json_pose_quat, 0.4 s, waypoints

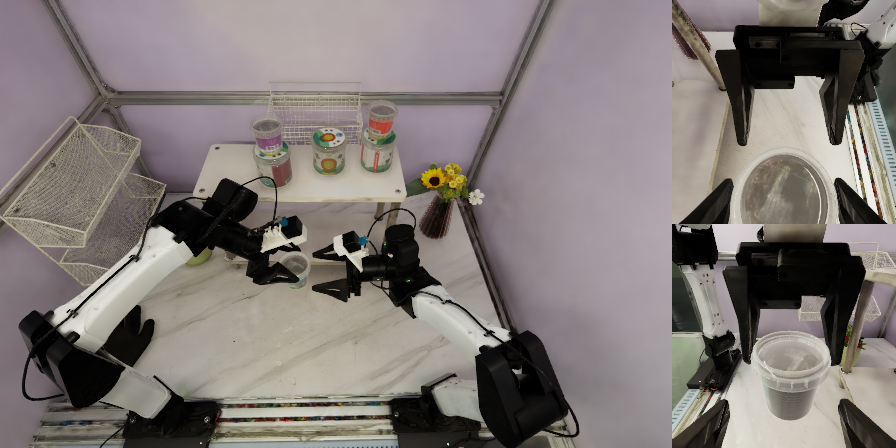R 236 -37 277, -1 100 -6, 100 1 0, 77. L 242 15 297, -2 -76 -65, -100 1 2, 69. Camera -133 -60 885, 64 -2 -77, -2 -100 1
{"right": {"position": [0.236, -0.037, 0.277], "rotation": [0.486, -0.512, -0.519, -0.481], "gripper": 0.077}, "left": {"position": [0.242, 0.015, 0.297], "rotation": [0.301, 0.643, -0.642, 0.289], "gripper": 0.069}}

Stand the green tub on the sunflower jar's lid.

{"right": {"position": [0.242, 0.011, 0.263], "rotation": [0.485, -0.522, -0.515, -0.477], "gripper": 0.078}, "left": {"gripper": 0.067}}
